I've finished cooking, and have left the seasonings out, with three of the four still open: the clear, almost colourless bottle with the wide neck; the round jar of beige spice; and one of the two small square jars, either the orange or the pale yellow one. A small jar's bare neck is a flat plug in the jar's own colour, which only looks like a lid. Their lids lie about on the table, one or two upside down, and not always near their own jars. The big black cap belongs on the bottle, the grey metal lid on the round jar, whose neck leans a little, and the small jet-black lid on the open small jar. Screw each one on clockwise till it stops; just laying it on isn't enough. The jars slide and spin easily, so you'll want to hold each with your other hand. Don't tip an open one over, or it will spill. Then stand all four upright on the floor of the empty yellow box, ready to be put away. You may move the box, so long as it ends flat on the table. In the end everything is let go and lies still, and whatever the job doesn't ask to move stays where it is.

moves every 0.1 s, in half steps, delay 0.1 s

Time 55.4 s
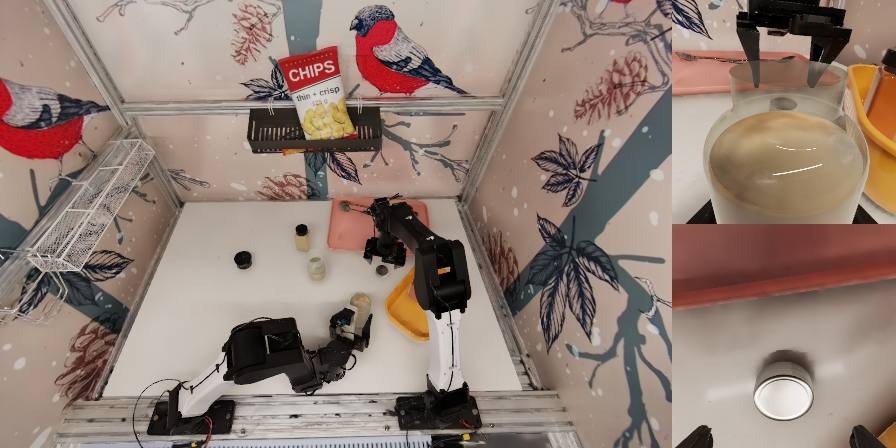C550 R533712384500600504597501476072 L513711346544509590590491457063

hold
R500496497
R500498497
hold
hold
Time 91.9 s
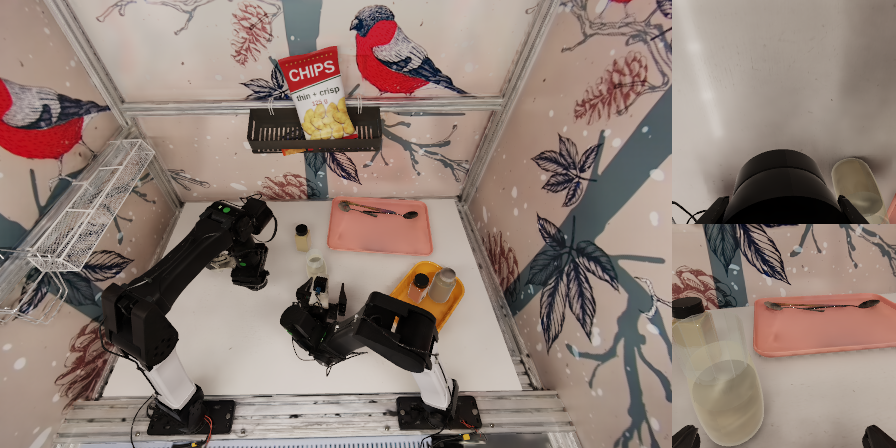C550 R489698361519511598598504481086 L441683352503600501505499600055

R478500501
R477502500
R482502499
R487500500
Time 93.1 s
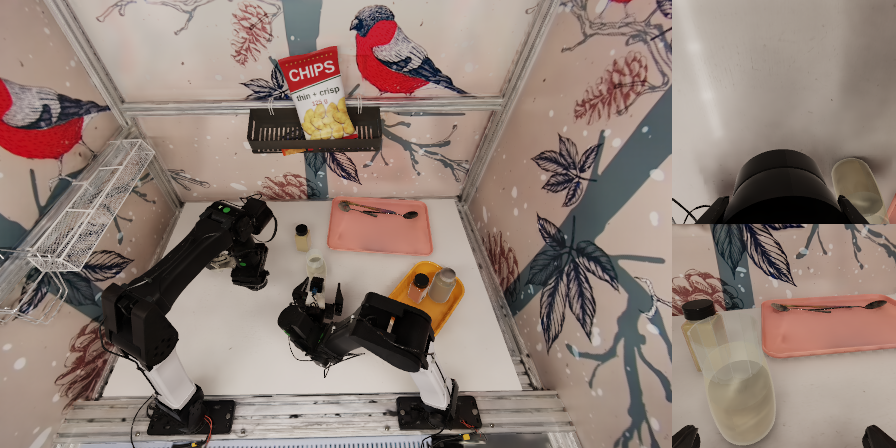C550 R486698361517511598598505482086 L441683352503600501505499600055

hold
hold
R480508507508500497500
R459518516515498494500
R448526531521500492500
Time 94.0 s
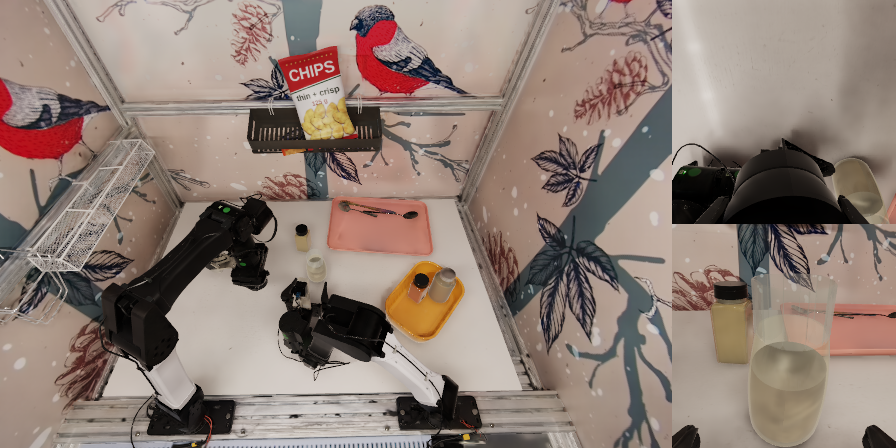C550 R477707370517499599599499483086 L441683352503600501505499600055

R514494562511500504500
R507508542506496501500
R500514530502494499500
R498508517
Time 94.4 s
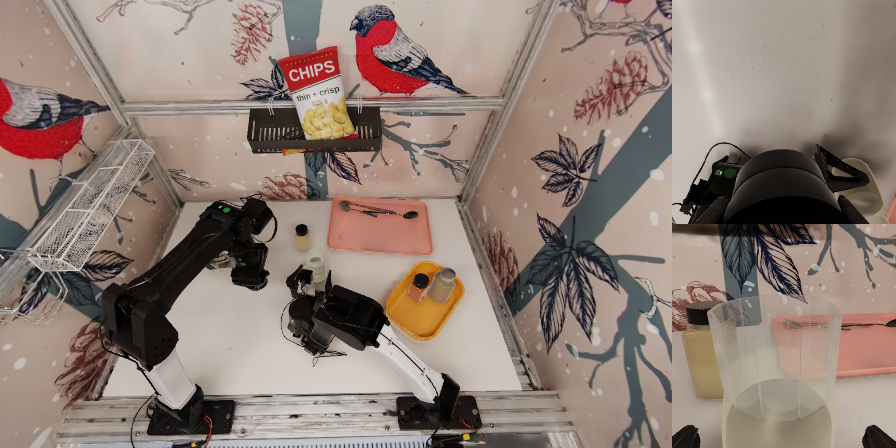C550 R479707378519495598598502481086 L441683352503600501505499600055

R496504508
R496504505500496500493
R498504504500498500493
R498504504499498498484
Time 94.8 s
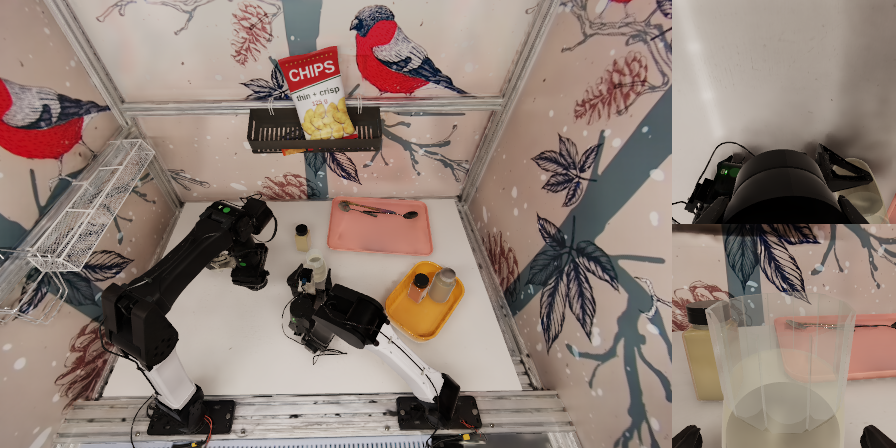C550 R479707379518495598598502482080 L441683352503600501505499600055

R500506503499498498488
R501506504499498498472
R502506503499498498478
R483504488499492498486
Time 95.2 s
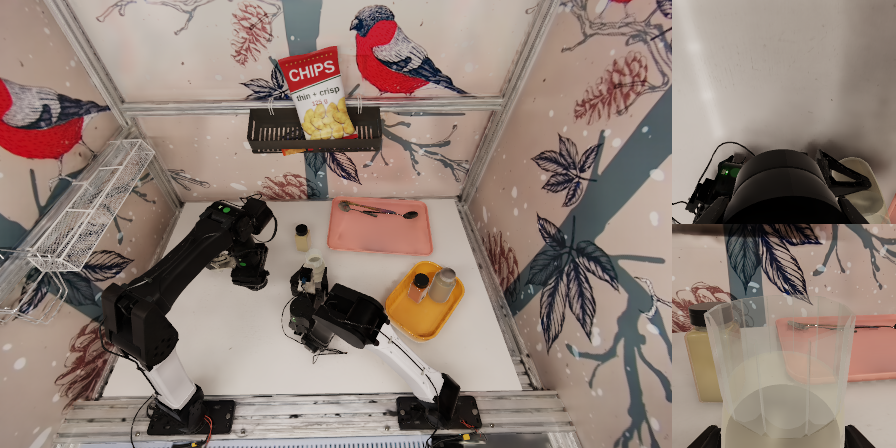C550 R479706380518495598598502483062 L441683352503600501505499600055

R465500474499484498486
R445498456499476498486
R424498439499468498490
R430498443499470498490
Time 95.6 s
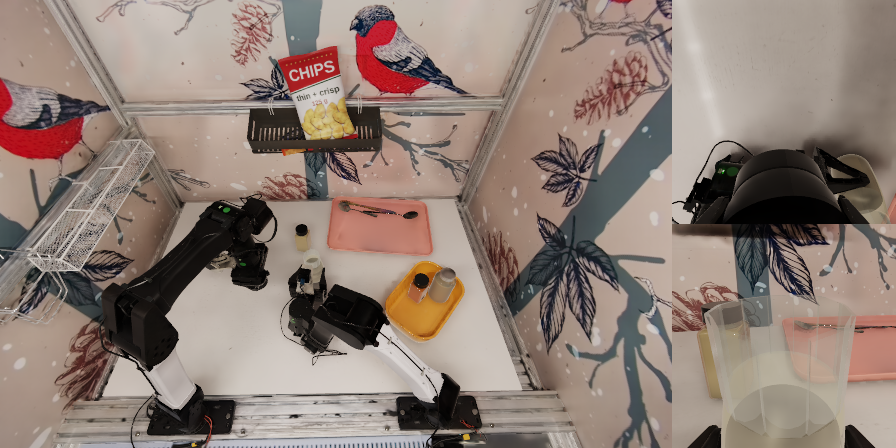C550 R474706377511494599599502489062 L441683352503600501505499600055

R428496441499468498490
R431496442499468498490
R444496452499474498490
R436498445499470498490
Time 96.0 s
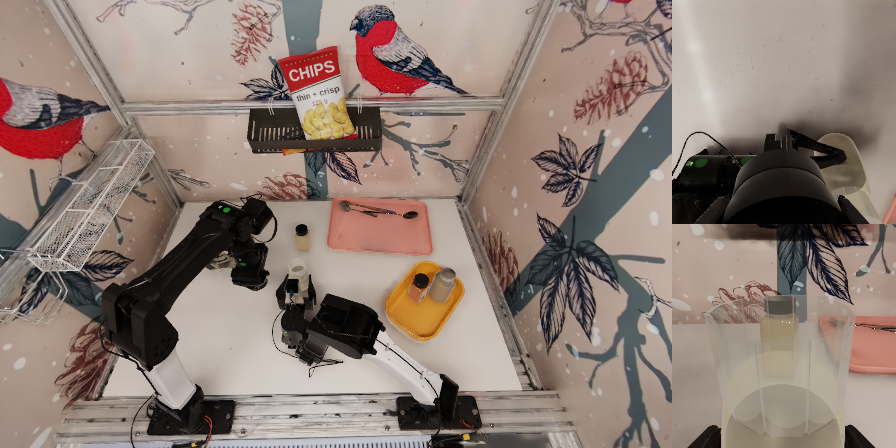C550 R464706369497494600600503503062 L441683352503600501505499600055

R427498440499466498490
R439498448499472498490
R436500445499470498490 L483478498506500498490
R435502446499470498490 L466456495512500496490
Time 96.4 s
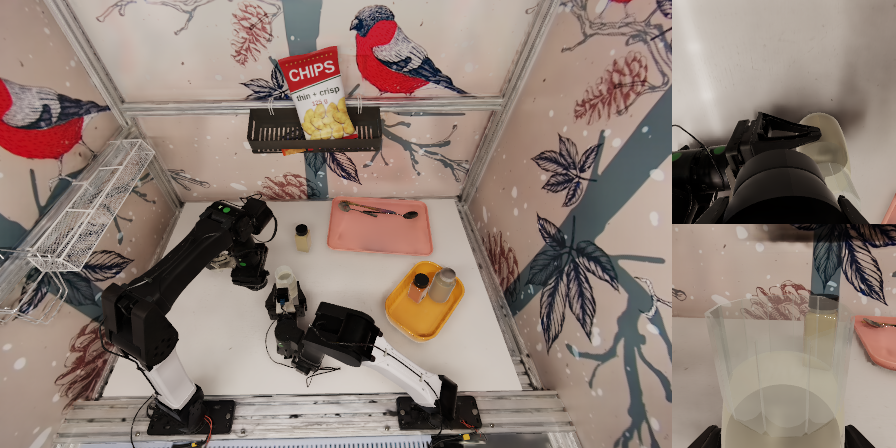C550 R456707364485494599599502515062 L441683352503600501504499600055

R449502458499478498490 L469458496512500496490
R453504460499480498490 L486454498514500495490
R455506464499480498490 L504462502512502496490
R466506471499484498490 L519486506504504499490
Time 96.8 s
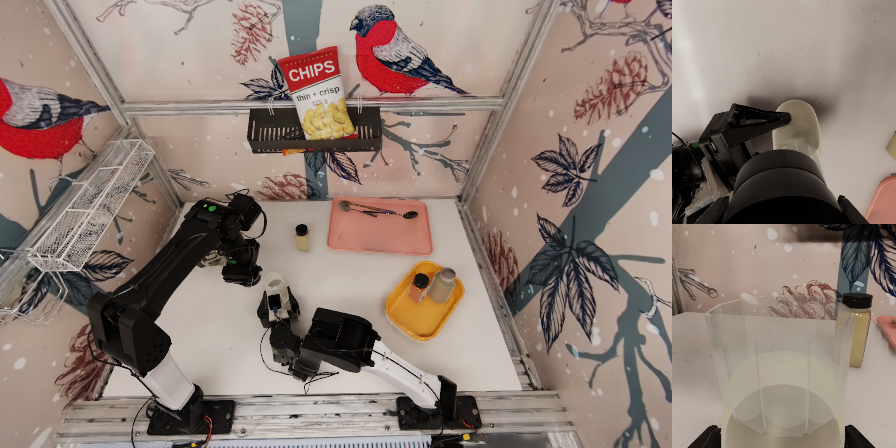C550 R449707358475494597597502525062 L437678352505600506502494600055

R473506478499488498490 L526498505501504502490
R482504483499492498490 L530510503497502502490
R485506486499494498490 L528516501494502505490
R486506485 L522512503
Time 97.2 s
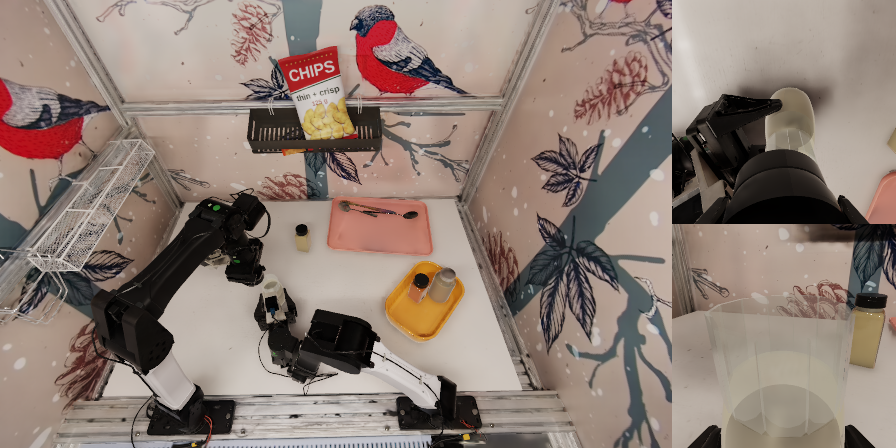C550 R448707357472494596596502528062 L440680353504600504505496600055

R488504487 L520506503497498502490
R489506488 L518504504
R493506490 L520504503498498501490
R496506495 L520506503497500502490
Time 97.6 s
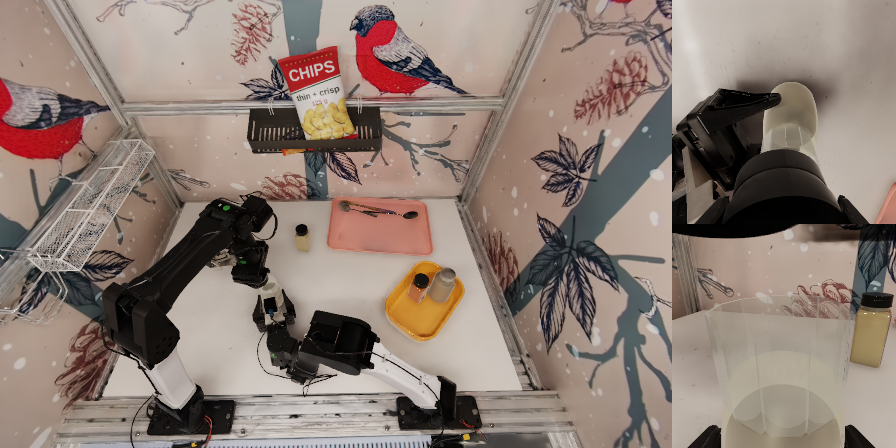C550 R446707356470494595595503530062 L442682353503600501504499600055

R499504498 L517502502
R502504499 L514498502
R502504499 L510494500
R502504499 L510494500
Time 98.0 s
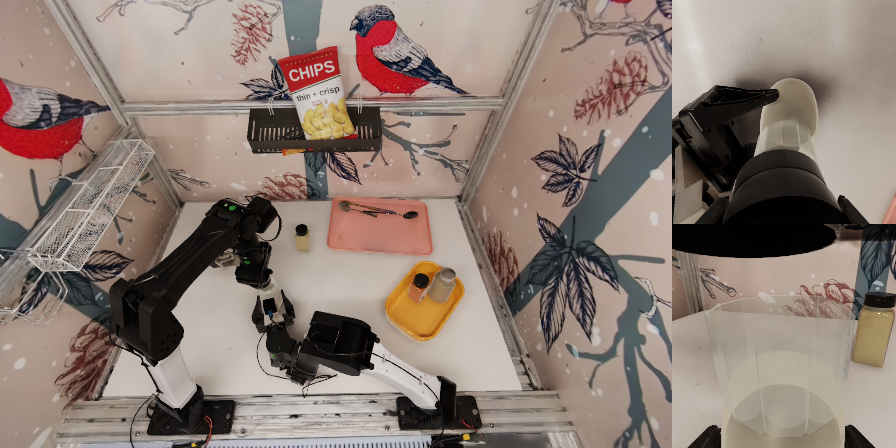C550 R446707356470494595595503530062 L443683353502600500504500600055

R502504499 L510494500
R500504500 L510494500
R500504500 L507494500
R502504499
R502504499
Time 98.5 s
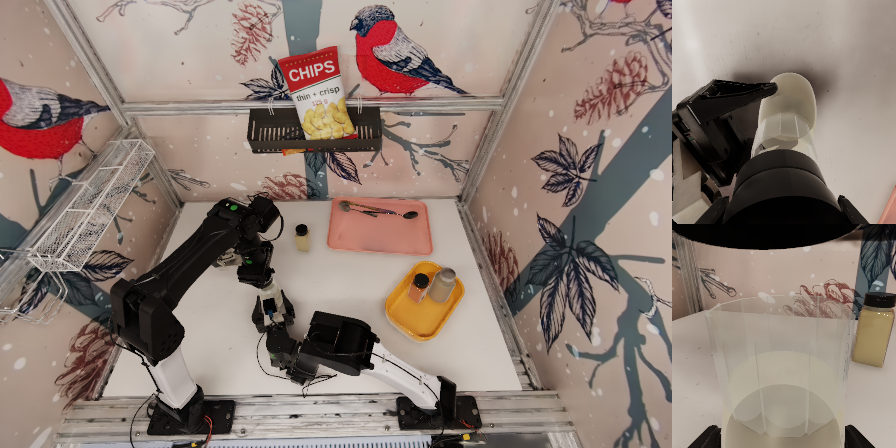C550 R446707356470494595595503530062 L444682353503600501504499600055

R500504500
R502504499
R502504499
R501504502
R500504500
R500504500 L504512502
L507526502
L508538504
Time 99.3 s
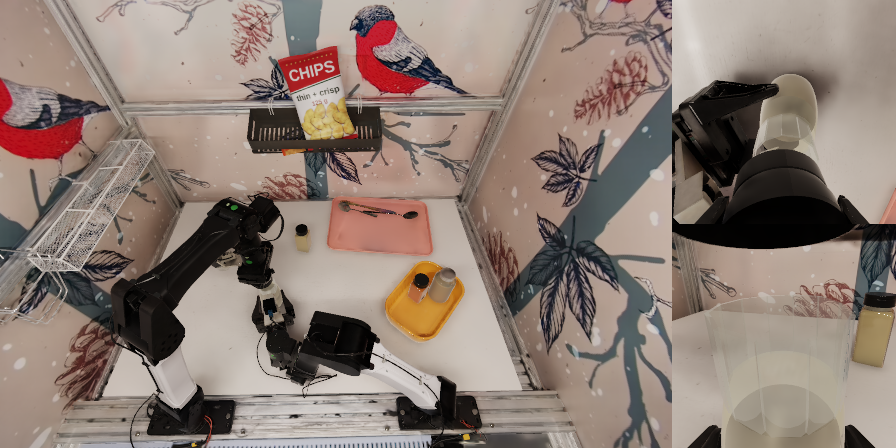C550 R446707356470494595595503530062 L444683353502600500504499600055

L507548502
L505538506
L506534508
L502532503
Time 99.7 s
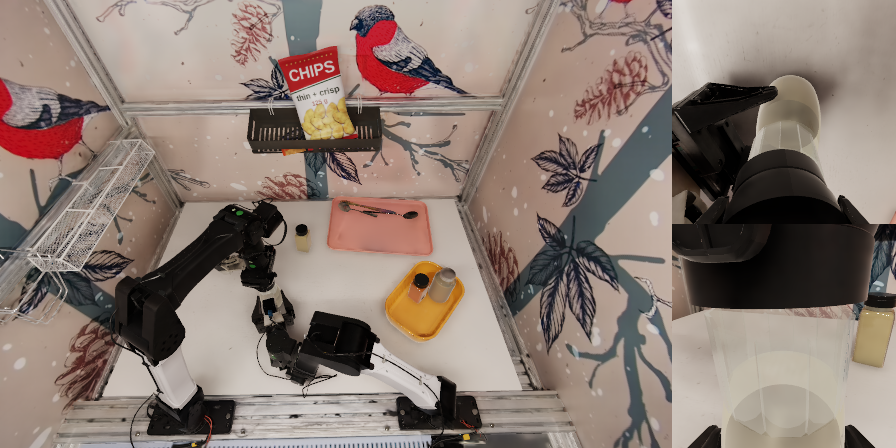C550 R446707356470494595595502531062 L445688353501600500504500600055

L504534502
L504526502
L504524502
L504524502
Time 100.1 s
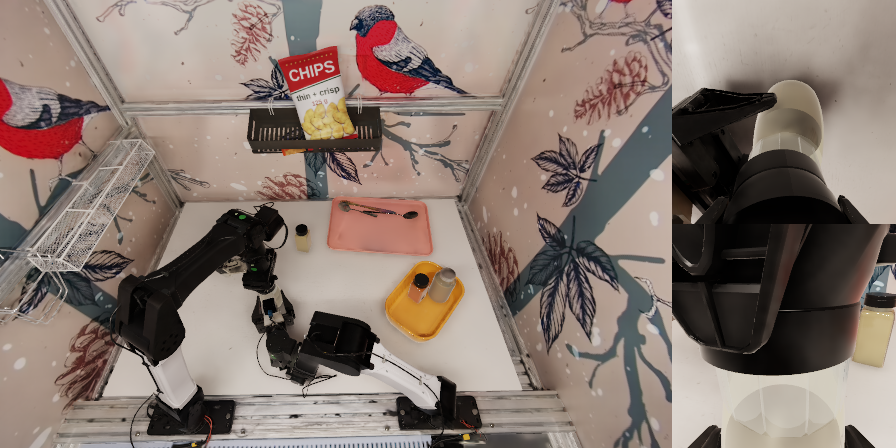C550 R446707356470494595595502531062 L445691353501600500504500600055

L504526502
L506528501
L504522502
L504516502
